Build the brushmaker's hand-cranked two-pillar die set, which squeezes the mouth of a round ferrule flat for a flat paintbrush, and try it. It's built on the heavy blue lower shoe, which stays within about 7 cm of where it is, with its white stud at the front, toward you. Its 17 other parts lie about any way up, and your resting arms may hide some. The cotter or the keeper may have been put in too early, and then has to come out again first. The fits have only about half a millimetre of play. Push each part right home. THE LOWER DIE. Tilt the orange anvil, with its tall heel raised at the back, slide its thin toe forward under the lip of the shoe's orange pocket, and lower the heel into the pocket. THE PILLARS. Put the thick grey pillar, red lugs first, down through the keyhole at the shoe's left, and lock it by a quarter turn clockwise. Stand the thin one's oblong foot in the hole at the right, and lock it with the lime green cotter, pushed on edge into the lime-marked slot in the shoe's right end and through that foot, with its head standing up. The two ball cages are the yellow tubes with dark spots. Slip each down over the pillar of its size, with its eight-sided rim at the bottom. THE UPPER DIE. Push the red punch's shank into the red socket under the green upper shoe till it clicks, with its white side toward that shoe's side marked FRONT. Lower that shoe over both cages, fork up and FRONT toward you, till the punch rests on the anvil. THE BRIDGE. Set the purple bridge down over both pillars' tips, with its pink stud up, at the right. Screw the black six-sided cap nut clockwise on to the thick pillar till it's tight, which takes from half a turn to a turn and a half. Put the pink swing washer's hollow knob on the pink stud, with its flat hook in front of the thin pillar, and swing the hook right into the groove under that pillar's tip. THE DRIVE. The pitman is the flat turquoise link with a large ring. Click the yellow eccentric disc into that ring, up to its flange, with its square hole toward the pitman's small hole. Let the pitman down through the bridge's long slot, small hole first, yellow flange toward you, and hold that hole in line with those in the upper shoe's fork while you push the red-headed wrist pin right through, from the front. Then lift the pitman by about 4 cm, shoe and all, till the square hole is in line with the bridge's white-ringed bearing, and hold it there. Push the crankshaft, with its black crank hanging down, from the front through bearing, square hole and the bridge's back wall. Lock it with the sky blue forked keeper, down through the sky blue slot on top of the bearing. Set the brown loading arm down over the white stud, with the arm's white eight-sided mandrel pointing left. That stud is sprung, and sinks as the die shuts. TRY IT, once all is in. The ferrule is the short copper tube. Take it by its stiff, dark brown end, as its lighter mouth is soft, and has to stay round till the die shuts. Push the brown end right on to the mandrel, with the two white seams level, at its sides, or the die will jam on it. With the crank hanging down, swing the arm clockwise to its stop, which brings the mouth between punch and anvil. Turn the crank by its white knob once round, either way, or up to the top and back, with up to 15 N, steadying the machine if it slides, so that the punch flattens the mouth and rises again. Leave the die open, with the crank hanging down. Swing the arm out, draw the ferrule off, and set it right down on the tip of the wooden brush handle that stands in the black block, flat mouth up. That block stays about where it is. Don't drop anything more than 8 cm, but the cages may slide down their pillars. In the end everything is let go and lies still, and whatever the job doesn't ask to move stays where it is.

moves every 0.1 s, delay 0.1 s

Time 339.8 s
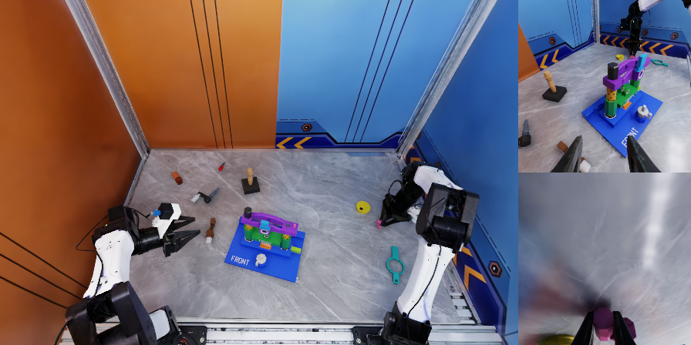C549 R611717375474596487489484402015 L455669344585525546547500412043

R497469501503496502490
R492472508512488505490
R487477515519479508490
R481485519527471510490
R477493521532465511490
